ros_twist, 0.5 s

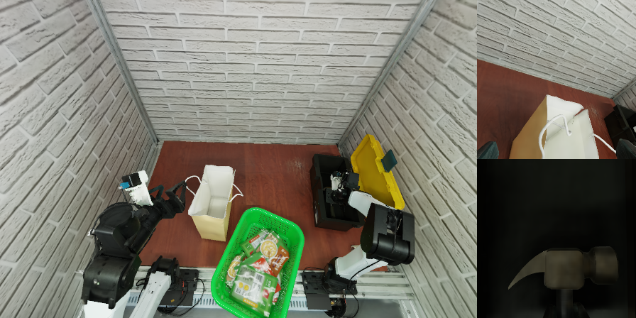R 361 -400 40, 48 -8 -88, -12 -99 2, 10. L 188 255 391, 94 -25 -21, -13 -87 48, 88. Camera -99 60 890, 63 0 -78, 2 -100 2

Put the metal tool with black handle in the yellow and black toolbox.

right_twist: {linear: {x: 0.001, y: -0.001, z: 0.001}, angular: {x: -0.01, y: 0.00, z: 0.01}}
right_gripper: {position: 0.000}
left_twist: {linear: {x: 0.000, y: 0.000, z: 0.000}, angular: {x: 0.00, y: 0.00, z: 0.00}}
left_gripper: {position: 0.088}
